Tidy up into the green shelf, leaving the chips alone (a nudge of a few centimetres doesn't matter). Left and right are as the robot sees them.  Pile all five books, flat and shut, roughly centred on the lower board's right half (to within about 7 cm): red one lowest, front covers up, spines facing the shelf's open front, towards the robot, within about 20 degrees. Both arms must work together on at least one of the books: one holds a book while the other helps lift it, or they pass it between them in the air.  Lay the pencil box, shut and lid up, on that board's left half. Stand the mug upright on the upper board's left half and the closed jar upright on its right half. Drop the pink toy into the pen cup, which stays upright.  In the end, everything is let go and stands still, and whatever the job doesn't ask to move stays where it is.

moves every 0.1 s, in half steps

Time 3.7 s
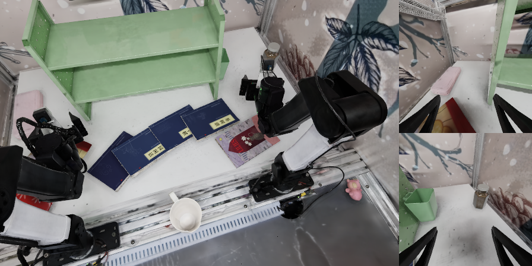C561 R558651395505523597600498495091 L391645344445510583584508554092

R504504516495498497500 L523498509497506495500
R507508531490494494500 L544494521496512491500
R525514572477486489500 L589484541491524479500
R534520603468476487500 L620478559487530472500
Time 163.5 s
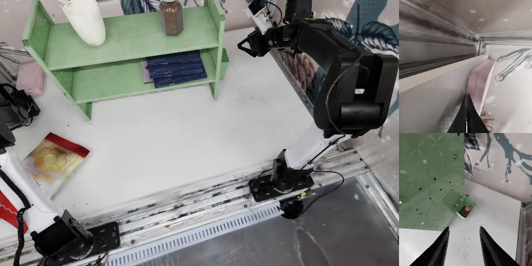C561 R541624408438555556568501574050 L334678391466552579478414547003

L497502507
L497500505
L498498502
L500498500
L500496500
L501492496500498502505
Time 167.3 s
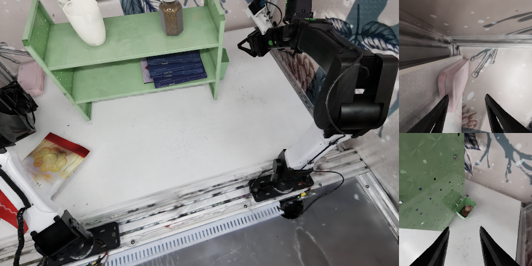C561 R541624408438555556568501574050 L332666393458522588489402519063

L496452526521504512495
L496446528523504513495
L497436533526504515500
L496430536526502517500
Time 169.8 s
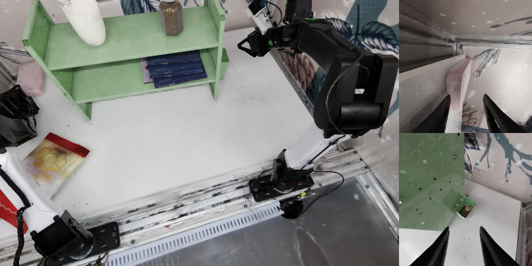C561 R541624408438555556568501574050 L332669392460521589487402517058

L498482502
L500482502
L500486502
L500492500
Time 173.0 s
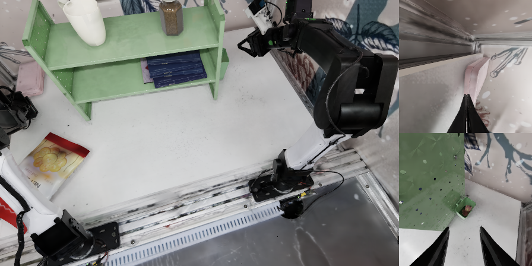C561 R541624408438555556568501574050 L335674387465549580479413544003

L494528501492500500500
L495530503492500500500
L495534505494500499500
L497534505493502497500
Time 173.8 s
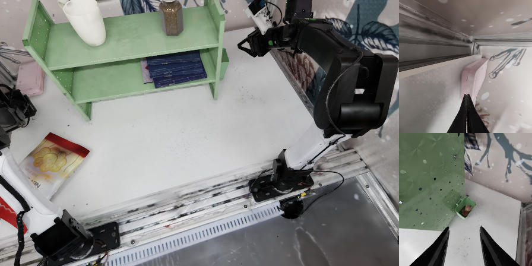C561 R541624408438555556568501574050 L334673388464549580479413544003

L502538498493502497500
L502534498493502497500
L502522498
L500506500
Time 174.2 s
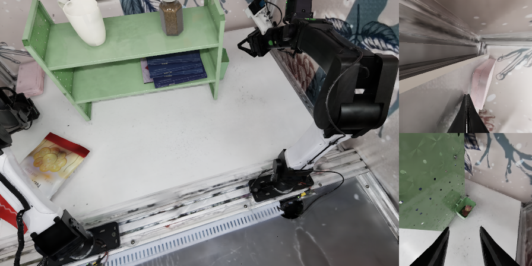C561 R541624408438555556568501574050 L335678387466552578479415548003

L498494502
L500496502
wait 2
L499498506
L497500513504498499500
L496502517
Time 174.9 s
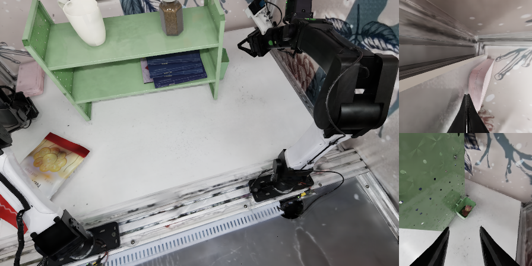C561 R541624408438555556568501574050 L334677388465551579480414547003

L496506519
L498508519
L496506519
L495506515
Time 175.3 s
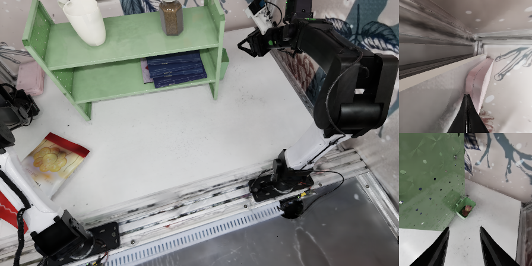C561 R541624408438555556568501574050 L333677391466551579480414547003

L496506511
L497502513
L497500515
L497498515
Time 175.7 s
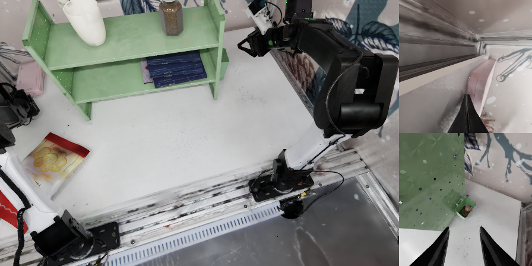C561 R541624408438555556568501574050 L333678391466553578478415548002

L497498513
L498496511504498501506
L499492506504498501506
L501490504504498501508
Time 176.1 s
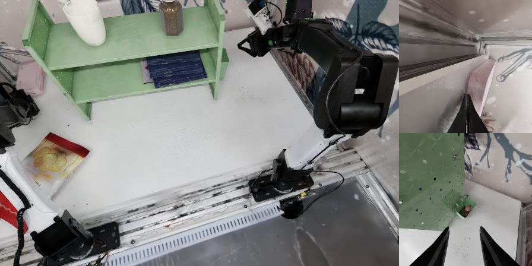C561 R541624408438555556568501574050 L333678391467553578478415548004

L502488500504498501507
L503486495505498503512
L505484495505496503509
L505482497505496503512
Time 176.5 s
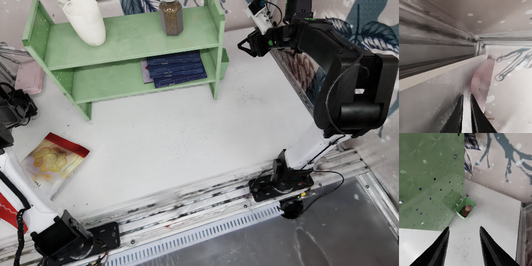C561 R541624408438555556568501574050 L333677390466553578478415548016

L503482497504498501508
L503482497504498501511
L506482499504498501508
L506480499504498501511
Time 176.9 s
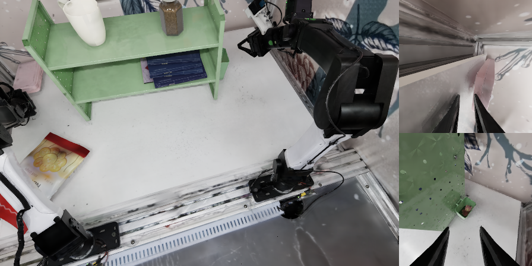C561 R541624408438555556568501574050 L333675389466553578478415548027

L506480499504498501508
L506478499504498501511
L506478499504498501508
L506480501504498501505
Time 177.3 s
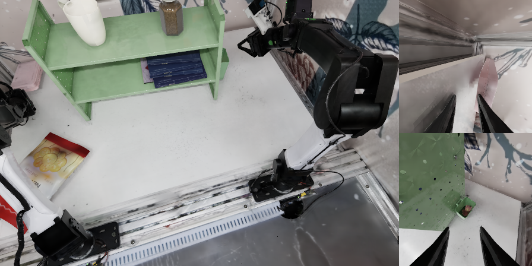C561 R541624408438555556568501574050 L334674389466553578478415548039

L505484503
L505484503
L505484503
L505484503
L505484505
L505484505
L503484505
L504484507
L504484507
L504484507
L502484510
L503484512
L502484516
L502484516
L501482514
L503478512507498503509
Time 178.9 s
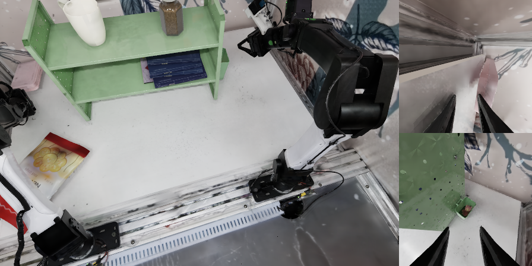C561 R541624408438555556568501574050 L334674389466553578478415548040

L502474510509498504509
L504472507513498505513
L504474509516498509508
L505474511518498508508
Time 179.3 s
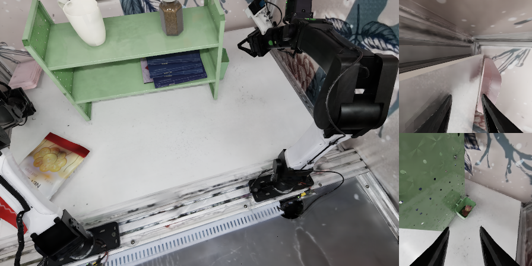C561 R541624408438555556568501574050 L334673388465551579479414547053

L503474514518498508505
L503474514518498508506
L503474514518500508505
L504474516520500508506
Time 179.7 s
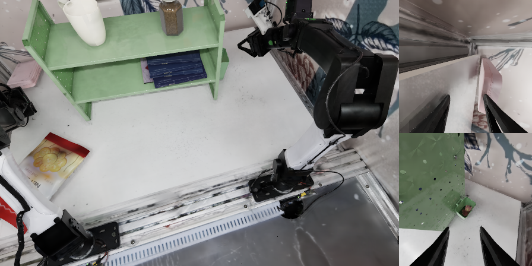C561 R541624408438555556568501574050 L333672388464547581481412543060

L504474516520500508500
L504474516522500507500
L502474516523500509500
L503478514520500508500
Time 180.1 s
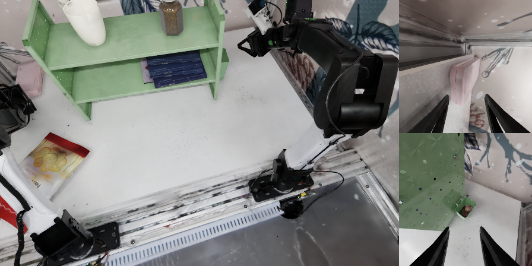C561 R541624408438555556568501574050 L333668390462539584484408536063

L502490510517500504500
L502498508515498503500
L502502510515498503500
L501498512515500503500
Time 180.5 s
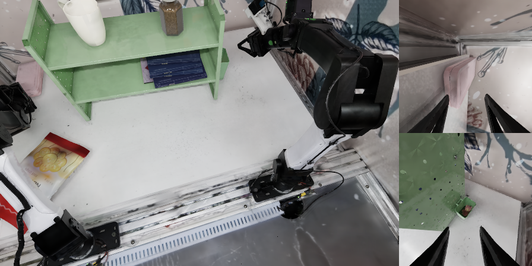C561 R541624408438555556568501574050 L333668392461533586487406531063

L499490515515500503500
L498482517515500505500
L494474520517500504500
L495470524518500506500
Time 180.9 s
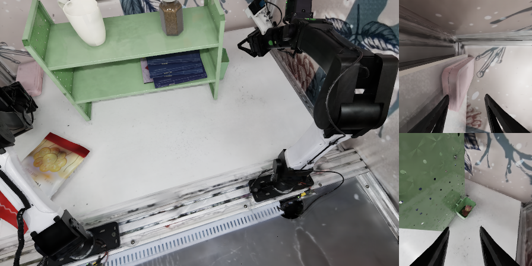C561 R541624408438555556568501574050 L332668393461530587488405527063

L495472524518500506500
L495470524518500506500
L496464526520500508500
L495458524522500507500
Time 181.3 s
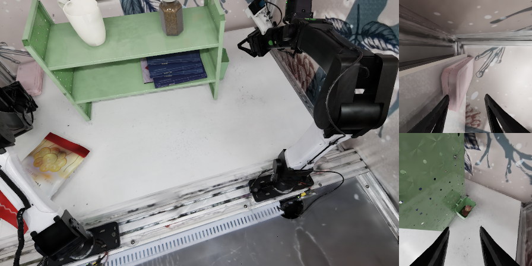C561 R541624408438555556568501574050 L332668394461529588488404526063

L497452521523500509500
L498446519525498511500
L498442517525498513500
L499436515527498512500
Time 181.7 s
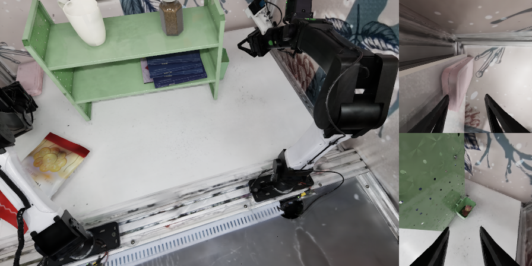C561 R541624408438555556568501574050 L332668394461528588487404525063

L499432515528498514500
L499426515528500516495
L498422517528500516495
L496418519530500516495
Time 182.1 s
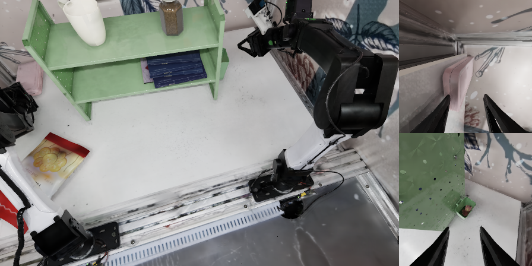C561 R541624408438555556568501574050 L332668394461527588487404524059

L495412522531498518500
L495412522531498518500
L495410522531500518500
L495410522531500518500
L495410522531500518500
L500500500500500500500
hold
L500496500
L502496500
L500496500
L500496500
L500496500
L500496500
L500496500
L500496500
L500496500
L500496500
L500496500
L500496500
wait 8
L505496493495500503494
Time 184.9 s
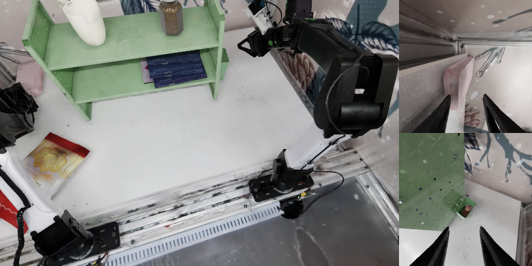C561 R541624408438555556568501574050 L332669393461527588487404524056

L511496485489500505494
L516494480483500508491
L517482478479502509494
L523472484467510526487
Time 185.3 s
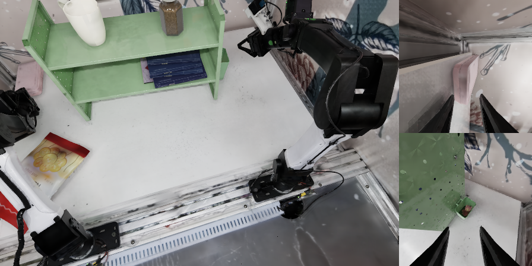C561 R541624408438555556568501574050 L335670391462532586491405531044

L528474489454516539489
L537486494437526555482
L546500494422532565487
L546508496416536570481
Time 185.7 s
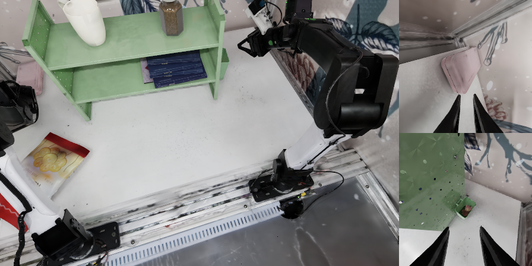C561 R541624408438555556568501574050 L341668391463544582520418553020

L540506497414538573487
L531504509418542574491
L522506516422544573500
L513514528425546568500
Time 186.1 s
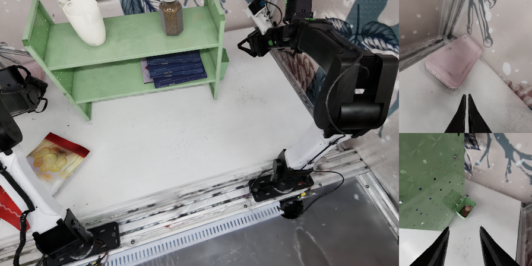C561 R541624408438555556568501574050 L347666397461555573558453566007

L508534533426546564500
L503566524430538553500
L502590508434532542500
L495590487446522525500
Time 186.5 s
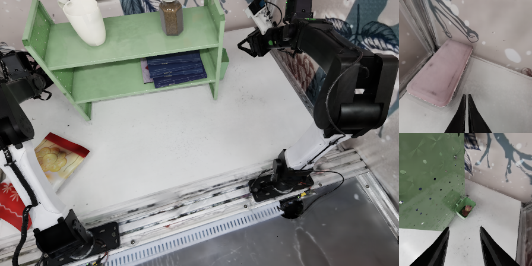C561 R541624408438555556568501574050 L347668405458561567579488560007

L485572479462512515500
L487546478475506506500
L490528484484502502500
L491522486488498501500
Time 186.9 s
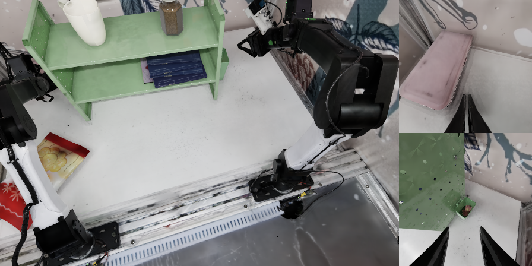C561 R541624408438555556568501574050 L348673404459565564583498556007

L491522486489496498500
L490522484489496498500
L491522486489496498500
L491520486491496498500
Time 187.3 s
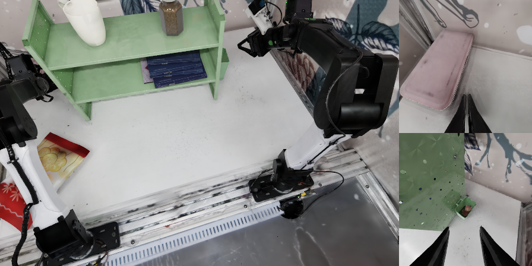C561 R541624408438555556568501574050 L347674404458566563583499556007

L493516489493498497500
L496510493
hold
hold
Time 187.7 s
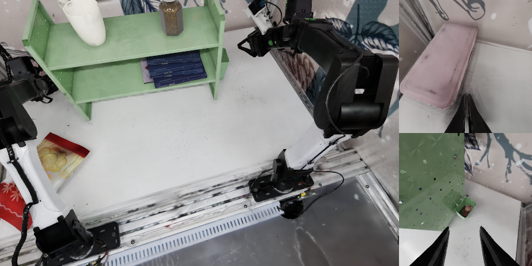C561 R541624408438555556568501574050 L346676402458568560582500557007

L503496503
L502498502
L502498502
L502498502
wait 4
L493498497
L486498491
L478498486
L471500482
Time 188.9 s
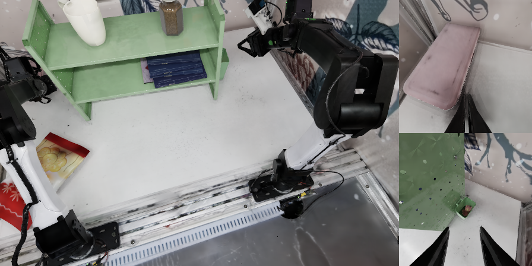C561 R541624408438555556568501574050 L344676401458568560582501557007

L468500478
L470500478
L473498480
L475496481
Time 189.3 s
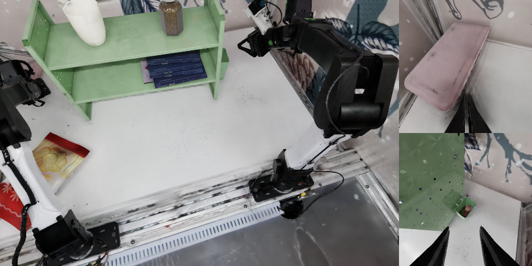C561 R541624408438555556568501574050 L339677398457568559582501558007

L474494483
L474494483
L472492484
L472492484
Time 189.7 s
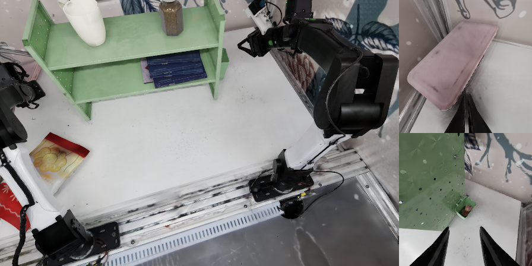C561 R541624408438555556568501574050 L335677395457568559582501558007

L472492486
L473494490
L482492494
L492492500
